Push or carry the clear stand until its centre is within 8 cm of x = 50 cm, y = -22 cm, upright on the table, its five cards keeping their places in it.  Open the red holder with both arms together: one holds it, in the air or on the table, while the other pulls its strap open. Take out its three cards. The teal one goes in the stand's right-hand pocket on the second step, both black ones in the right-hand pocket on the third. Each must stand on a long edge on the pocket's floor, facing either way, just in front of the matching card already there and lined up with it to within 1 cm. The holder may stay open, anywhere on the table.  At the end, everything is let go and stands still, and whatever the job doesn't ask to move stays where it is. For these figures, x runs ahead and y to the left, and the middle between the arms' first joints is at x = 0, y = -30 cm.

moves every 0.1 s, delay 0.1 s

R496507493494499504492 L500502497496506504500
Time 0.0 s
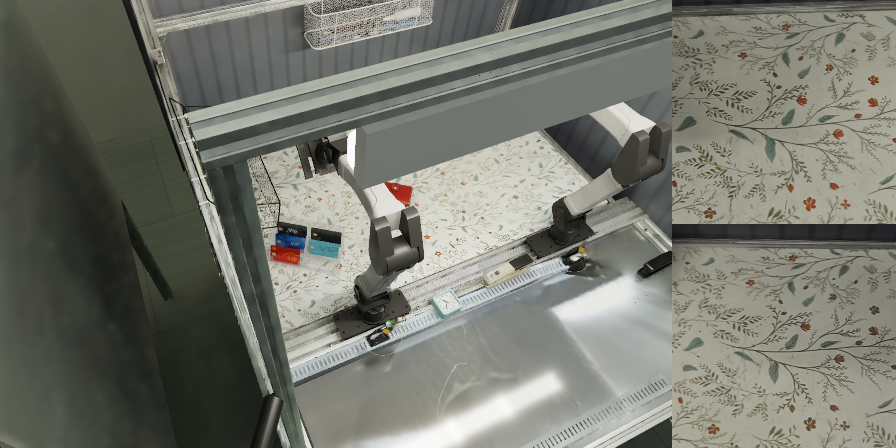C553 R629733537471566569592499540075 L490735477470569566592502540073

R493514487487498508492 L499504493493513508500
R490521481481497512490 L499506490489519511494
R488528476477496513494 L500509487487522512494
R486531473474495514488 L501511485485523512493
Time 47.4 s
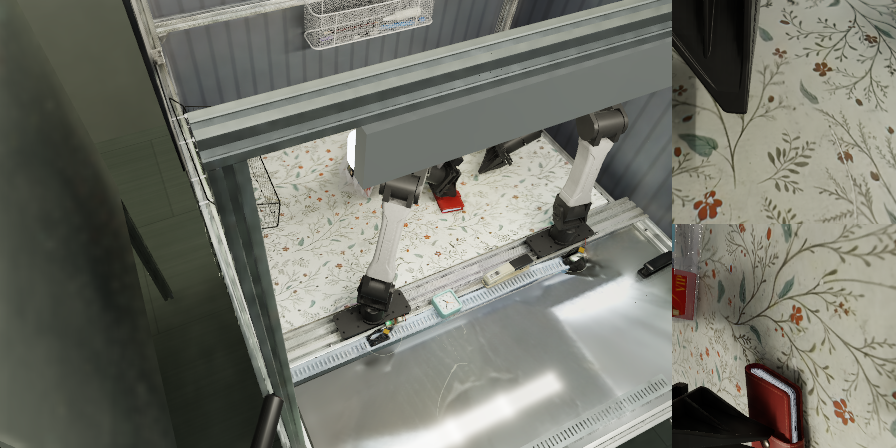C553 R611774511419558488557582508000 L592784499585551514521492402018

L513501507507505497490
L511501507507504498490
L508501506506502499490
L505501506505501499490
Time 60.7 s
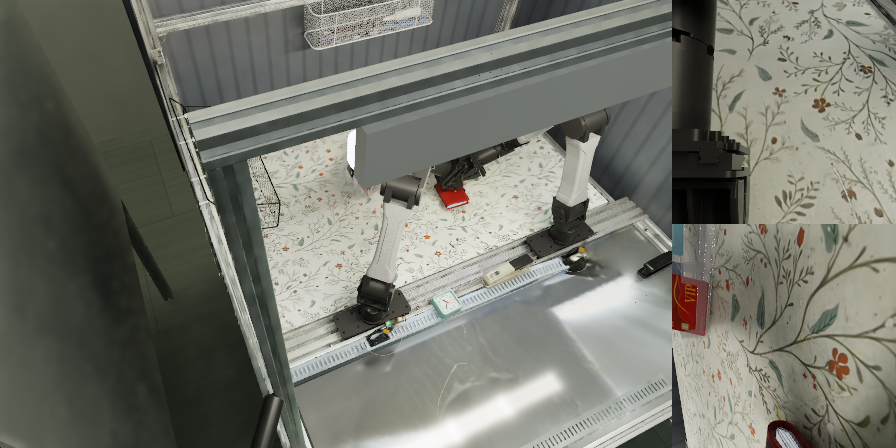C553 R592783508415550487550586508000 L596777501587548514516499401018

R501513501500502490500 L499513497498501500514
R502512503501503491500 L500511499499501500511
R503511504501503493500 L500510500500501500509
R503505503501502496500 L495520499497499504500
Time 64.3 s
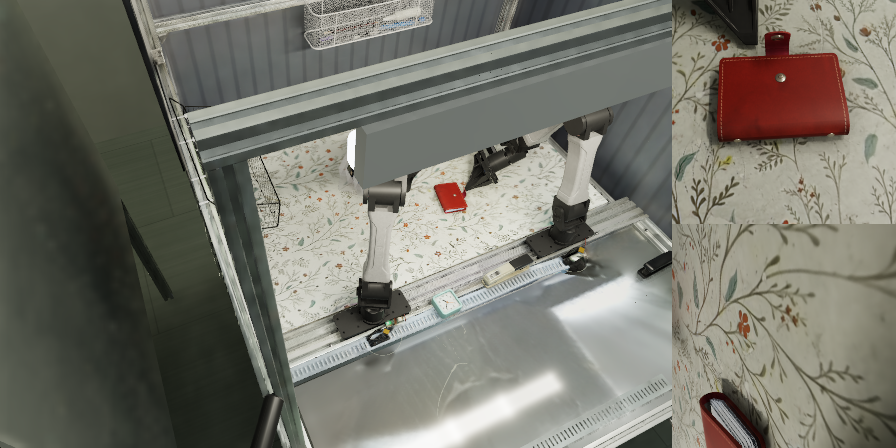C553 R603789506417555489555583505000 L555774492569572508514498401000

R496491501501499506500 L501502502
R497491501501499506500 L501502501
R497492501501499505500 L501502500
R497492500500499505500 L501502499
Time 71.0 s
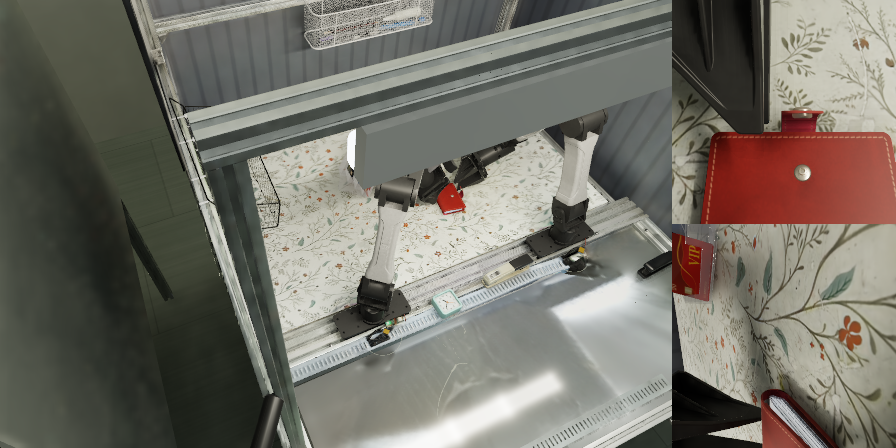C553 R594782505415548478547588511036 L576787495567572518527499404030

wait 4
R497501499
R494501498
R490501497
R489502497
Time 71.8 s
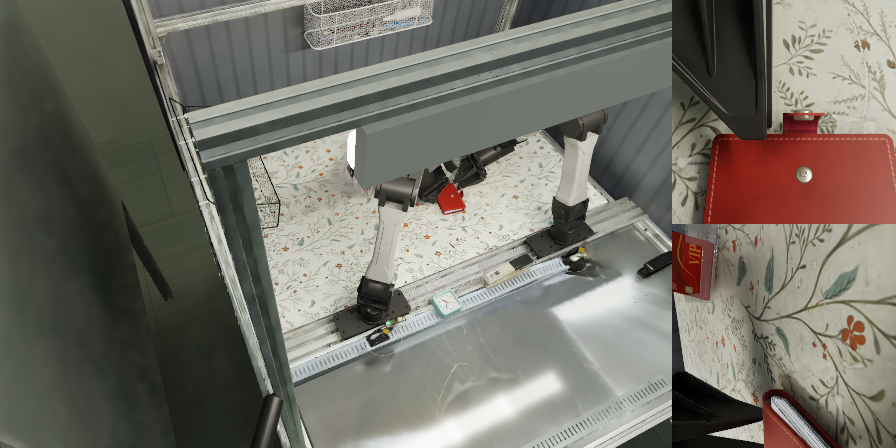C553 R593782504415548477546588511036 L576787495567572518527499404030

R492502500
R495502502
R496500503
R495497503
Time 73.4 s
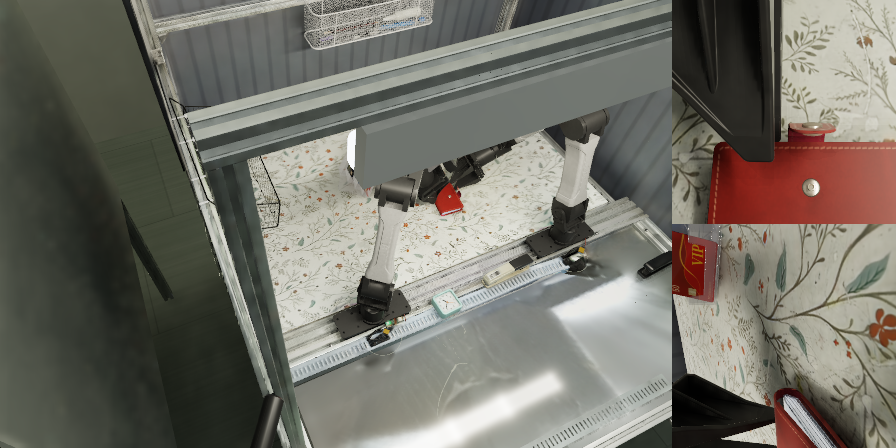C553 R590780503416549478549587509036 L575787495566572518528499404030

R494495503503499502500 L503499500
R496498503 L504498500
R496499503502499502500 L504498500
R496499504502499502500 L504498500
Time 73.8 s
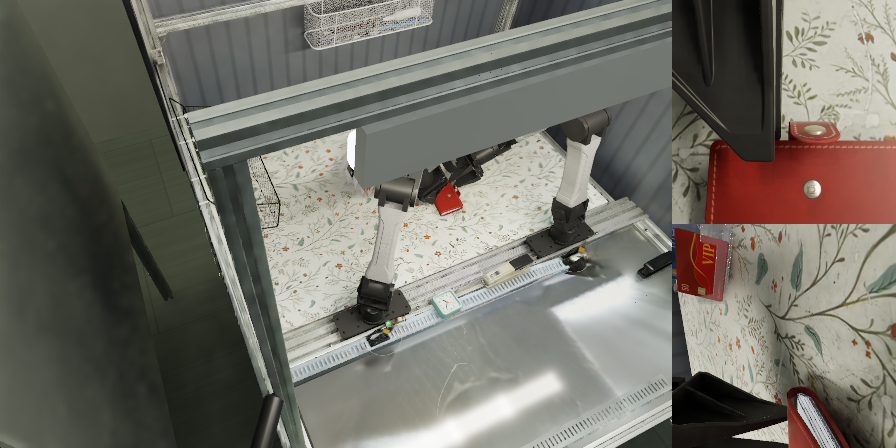C553 R589778502416549478548587509036 L575788495566573518528499404030

R496499503502499502500 L504499500
R496499503502499502500 L504498500
R496499503502499502500 L504498500
R496499504502499502500 L504498500
R496499503502499502500 L503499500
R496499503502499502500 L503499500
R496499503502499502500 L503499500
R498503504502499502500 L503499500
R500508505502499502500 L503499500
R502512505503499502500 L503499500
R504514505503499502500 L503499500
R504515505503499501500 L503499500
R506515506 L503499500
R508515506503499501500 L503499500
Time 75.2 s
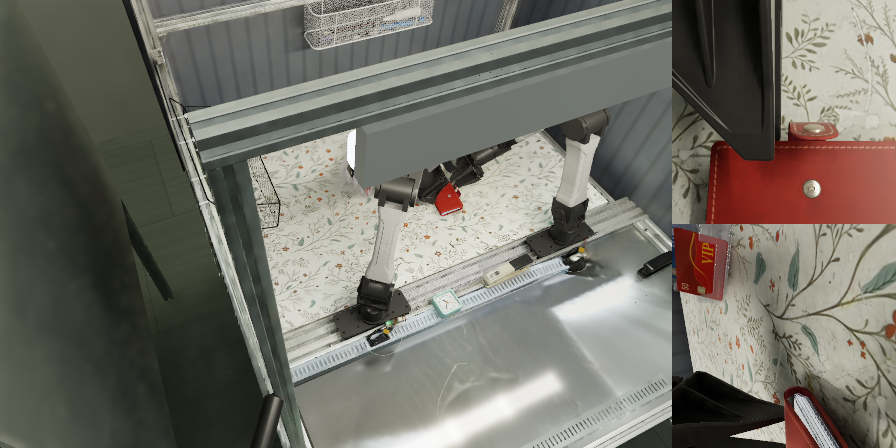C553 R590779502415548477547588509036 L575788495566573518528499404030

R509514506 L502499500
R510514507
R510512507
R509510505 L499501498
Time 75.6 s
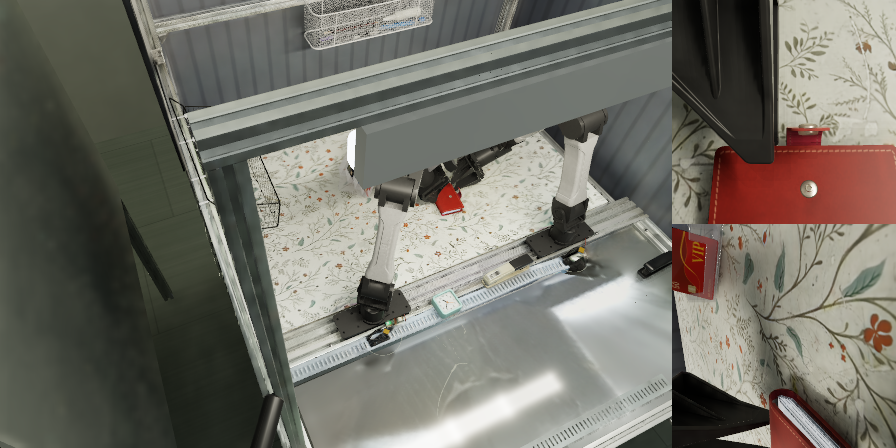C553 R591781503415548477547588511036 L576787496568571518527499404030

R507508504 L497502497
R506507503 L496503497
R506507503 L496503497
R506507503 L496503497
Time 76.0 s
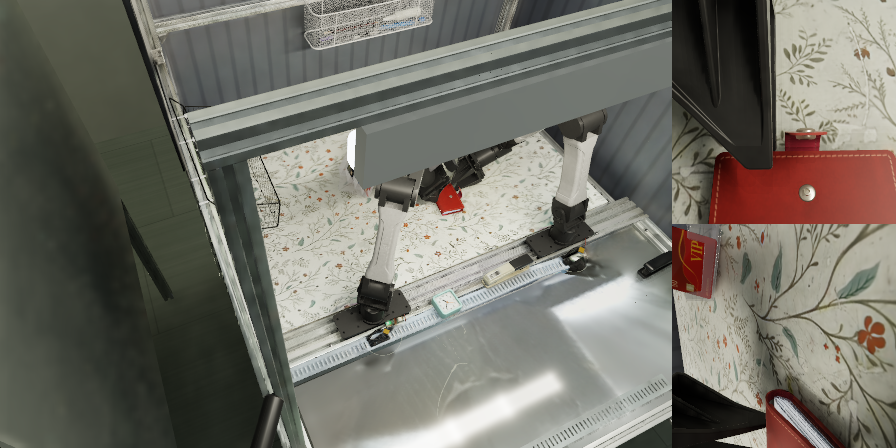C553 R591782503415548477547588512036 L577787496568571519526500404030

R506507503 L496503497
R505507503 L496503497
R504505502 L495503497
R503502501 L494503498498499502500
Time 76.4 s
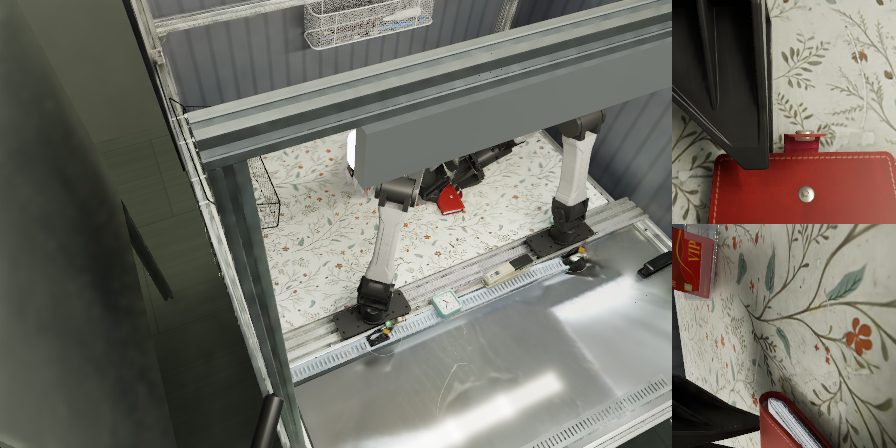C553 R592783504415547477546588512036 L577786496569570518526500403030

L494503498498499502500
L495503498498499502500
L495503498
L495503498
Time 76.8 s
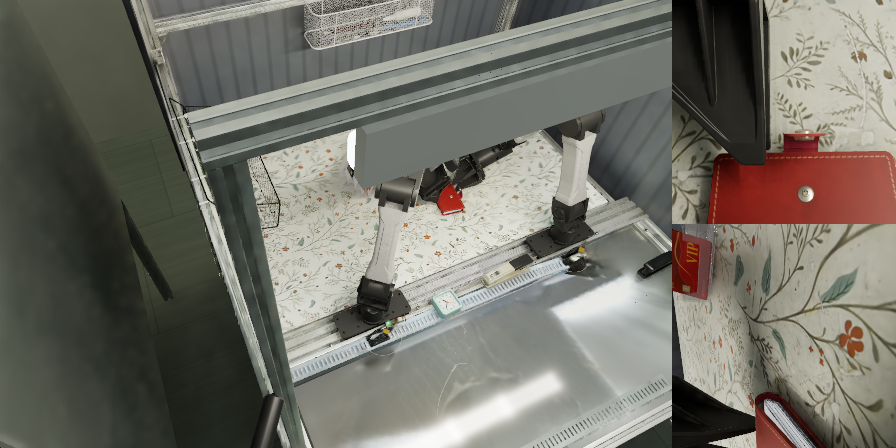C553 R592784504415547477546588513036 L577787495569570518526499403030

L495503499
L497501503
L498500505
L499499506
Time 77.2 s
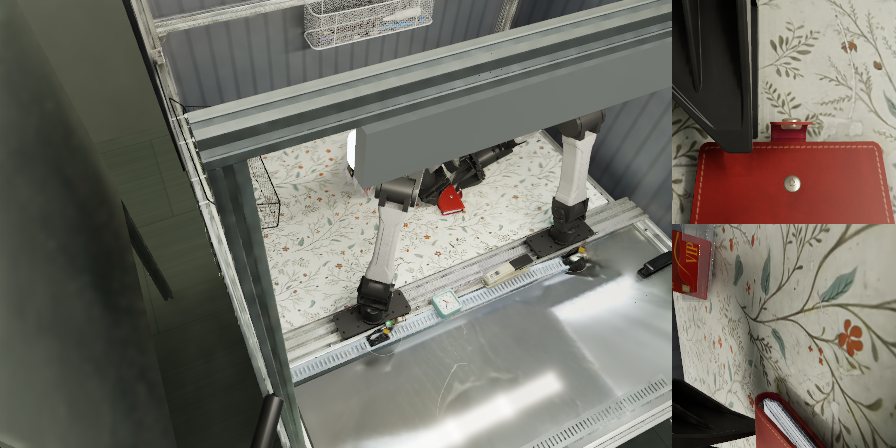C553 R593784504415547477546588512036 L577787493568572516526496403030

L499499505
L500499505
L500499505
R498500499 L501499504
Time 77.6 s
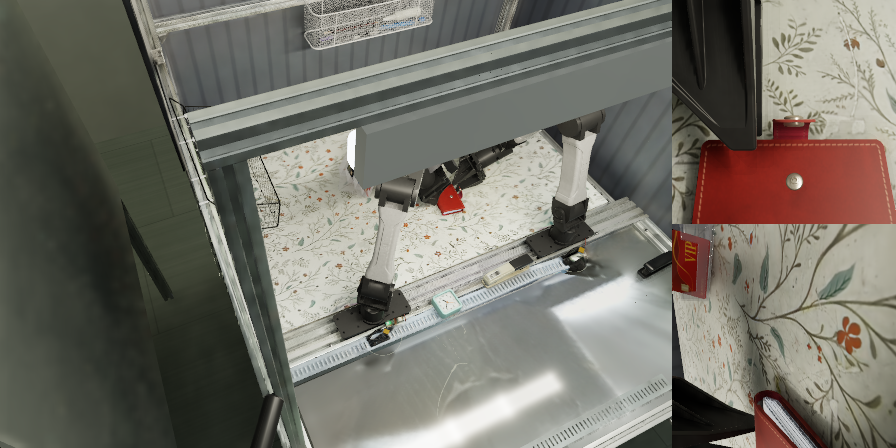C553 R593784504415548477546588512036 L576787494567572516526497404030

R495500498 L501499504
R493500498 L501499503
R491500498
R493501498
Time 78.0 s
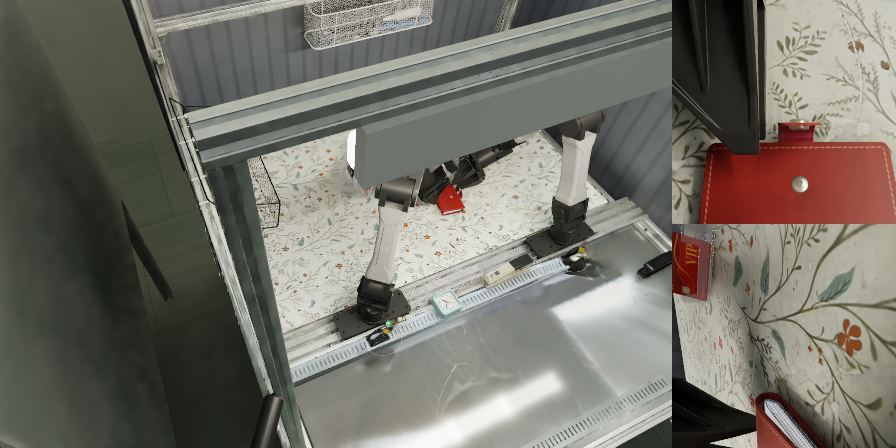C553 R592783504415547477546588511036 L576787495567572517526498404030

R494501498
R497502498
R498502498
R498502498
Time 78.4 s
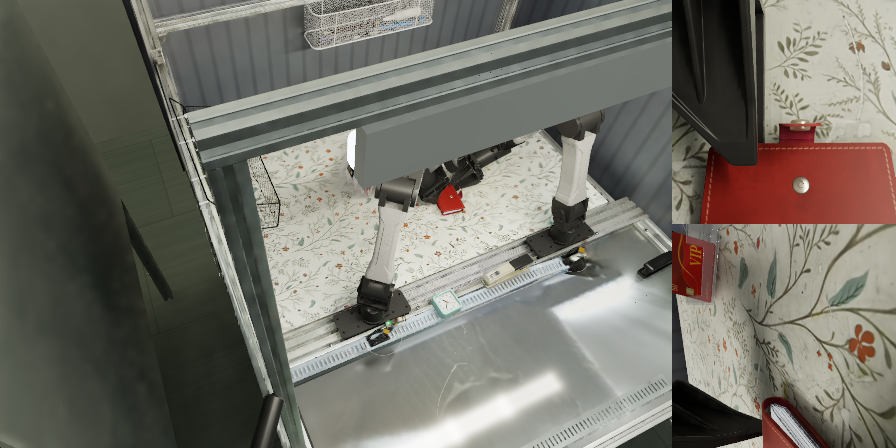C553 R591783504415547477545588511036 L576787495567572517526499404030

R498502498
R498502499
R499502500
hold
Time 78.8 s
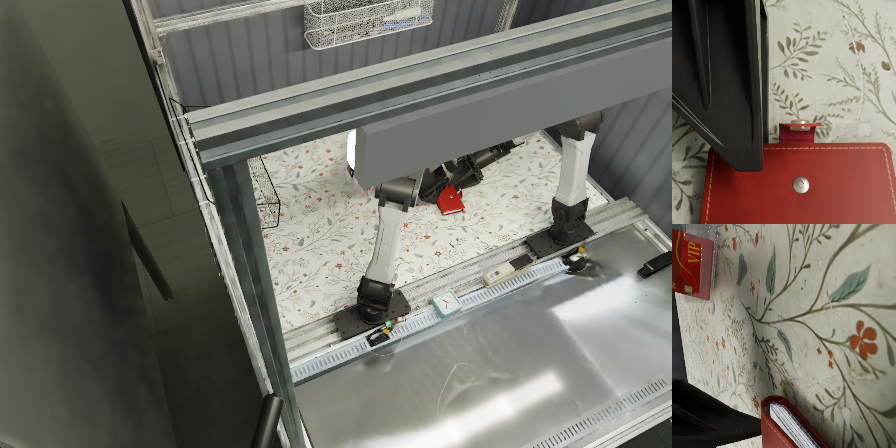C553 R591783503415547477546588511036 L576787495567572517526499404030

hold
hold
hold
hold
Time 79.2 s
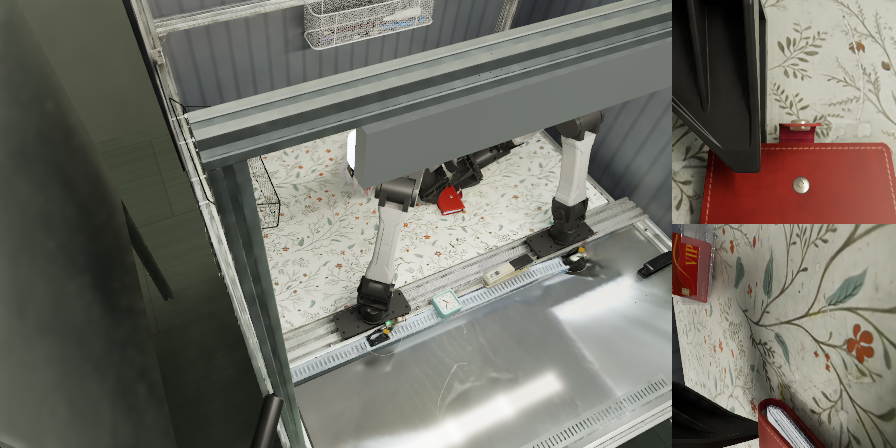C553 R591784504415548478546588512036 L576787495567572517526499404030

R500496499 L490495496
R500493498 L479491493
R499492498 L468484487499499500484
R498490498 L461477479499500499484
R497491497 L462473473499501498494
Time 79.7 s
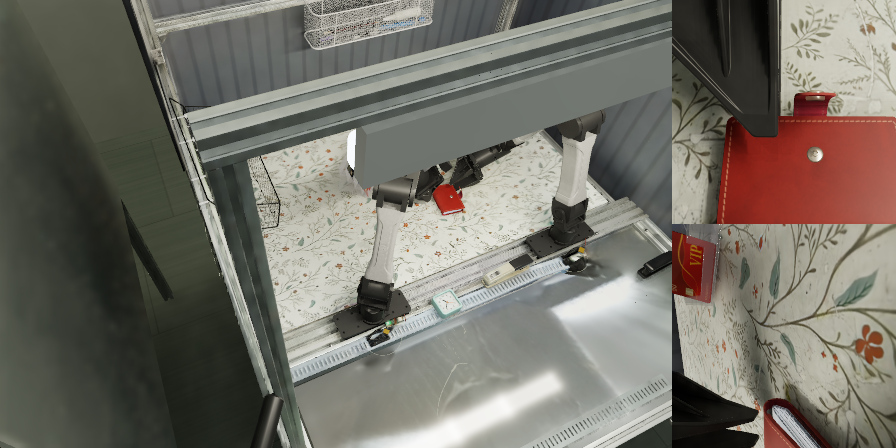C553 R590783504415548478546588513036 L570786495566572519528500404013

R498493497 L475479475499502498506
R497492497 L479483475497503498485
R497492498 L481488475496503499487
R497491498 L481488474496503498500
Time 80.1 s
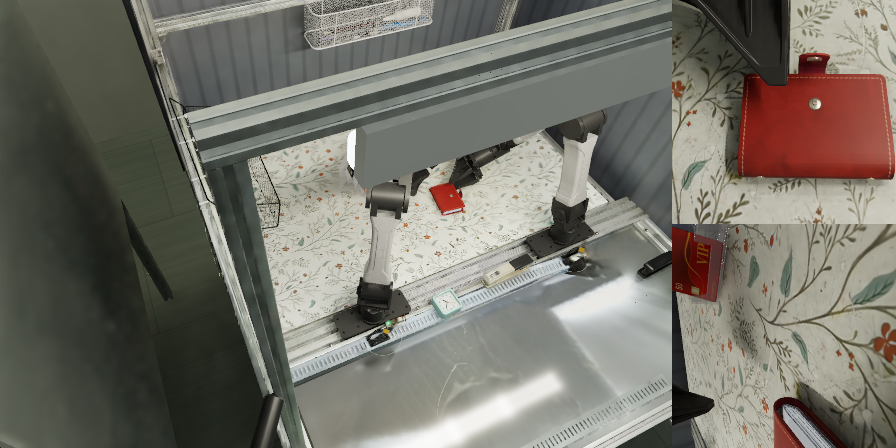C553 R589781503415548478546588513036 L560779492566572521529501404000

R497492499 L481487476497502498500
R497492499 L485487478498502498500
R497493500 L490490480498502498500
R497493500 L493493481497502498500
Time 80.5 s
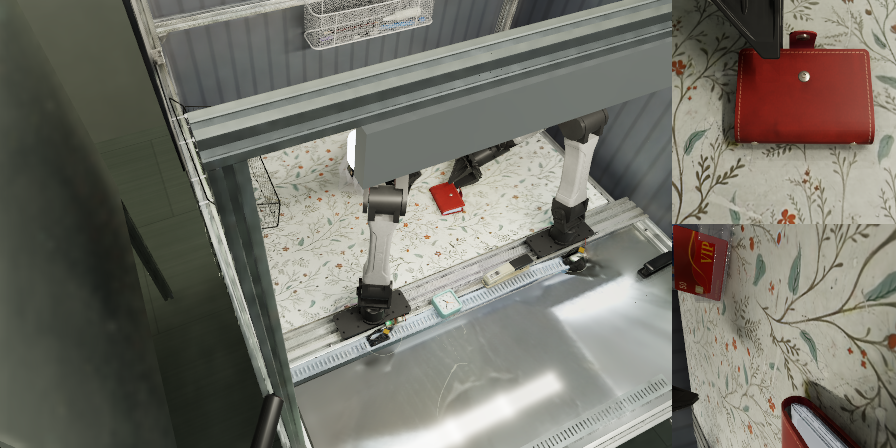C553 R589780502415548478546588512036 L554776489566572521529501404000

R498494501 L496495483497502498500
R496492501 L499496485497502498500
R495490500 L501496487498501498500
R493488500 L502495489
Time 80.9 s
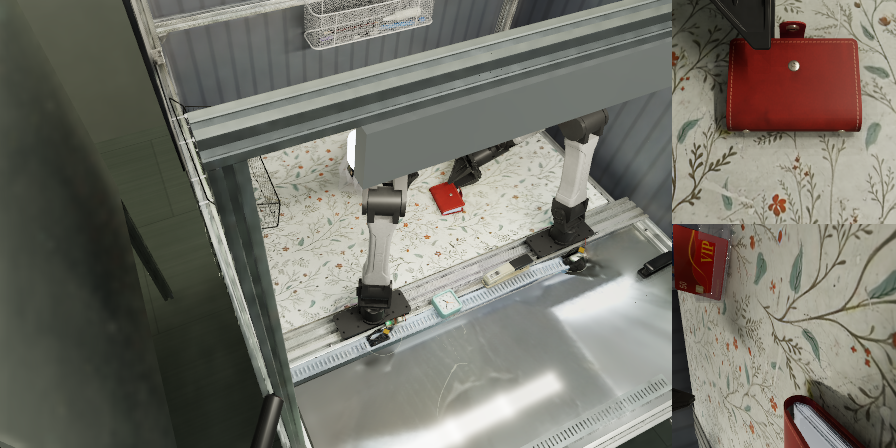C553 R588780502415548478547588512036 L552775487566572519528500404000

R492486500 L502495490
R494488502 L502496490
R495491503 L502496492
R497492504 L501498495
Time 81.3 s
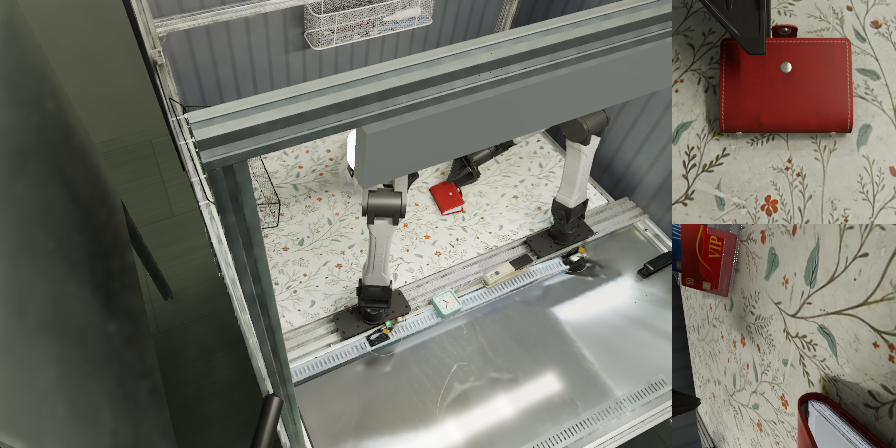C553 R587778501415548477547588511036 L552774485567572518527499404000

R497493504 L500500497
R497493504
R497493504
R497493504
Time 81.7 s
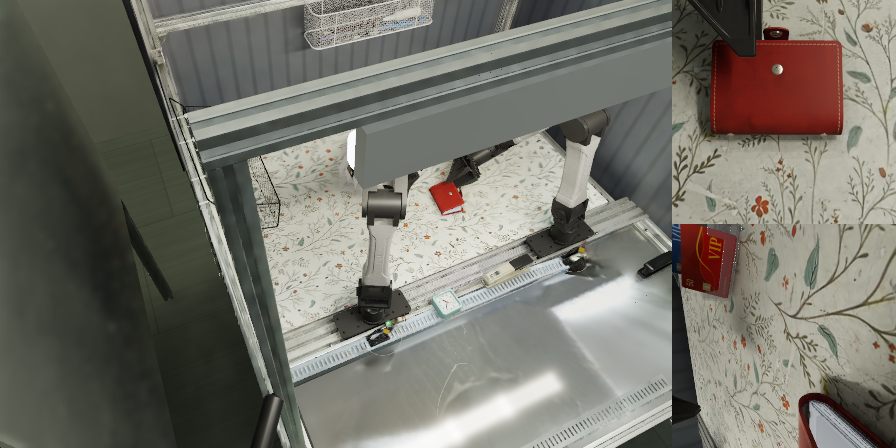C553 R586778501415548477547588511036 L552774484568571517527498404000

R498495503
R499498501
hold
hold
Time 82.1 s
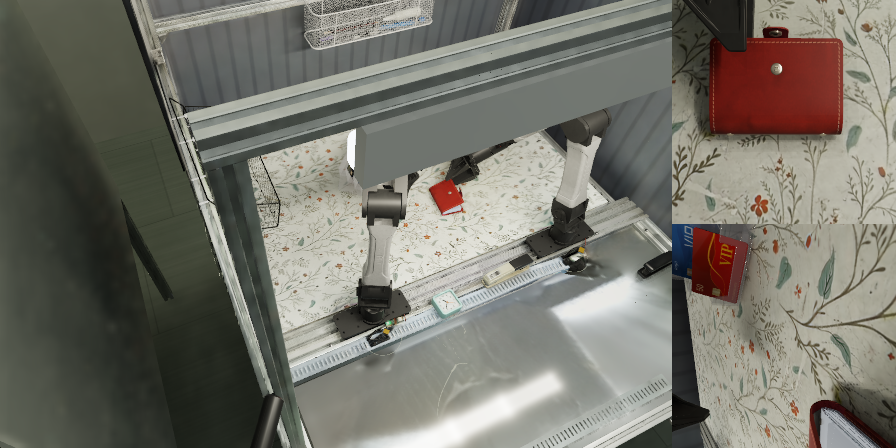C553 R586776502415548478546588512036 L552774484568571517527498404000

hold
R492494497
R483487495
R474485493
R468485494
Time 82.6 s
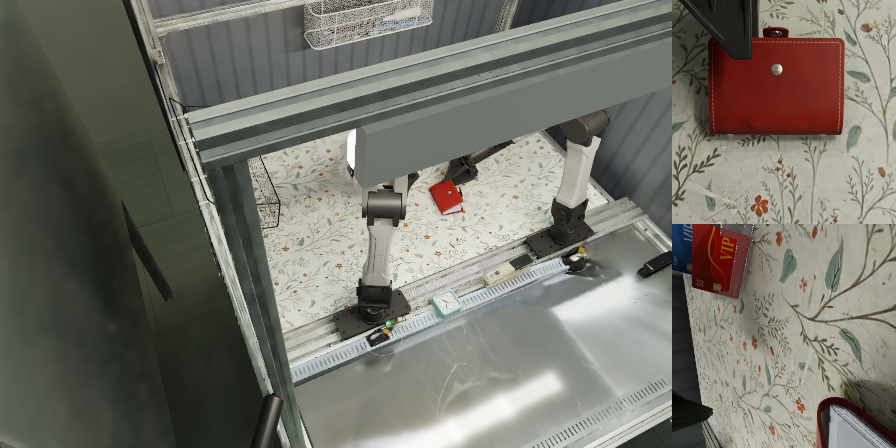C553 R582774499416548476547588512036 L552774484568571518527498404000

R466492496
R465498498501503500500
R465505499501504500500
R465512500500504500500
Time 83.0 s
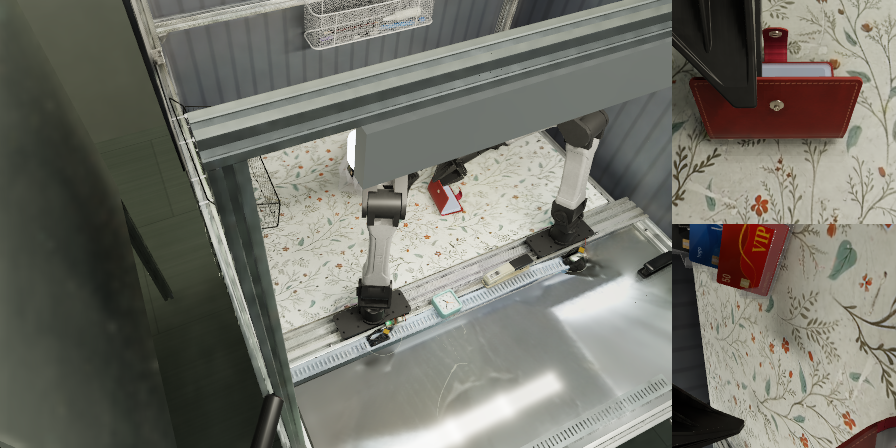C553 R573771496416548475546588513036 L552774484568571518527498404000

R467520500500504500500
R468524500500503500500
R473524502500503500500
R478524503501503501500
